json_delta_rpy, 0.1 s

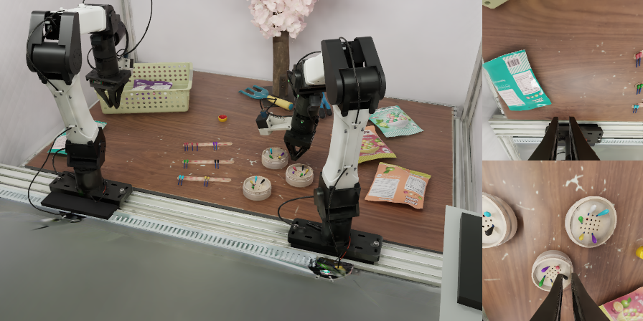R 233 -159 64, 10 16 -98, 99 -1 10, 14. L 213 343 142, 5 0 -100, 0 -100 0, 15. Camera -916 -390 828, 79 26 -56, 31 -95 0

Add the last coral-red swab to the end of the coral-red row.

{"right": {"position": {"x": 0.5, "y": 0.4, "z": 0.4}, "rotation": {"roll": -0.1, "pitch": -0.1, "yaw": 0.2}}, "left": {"grip": 0.17}}
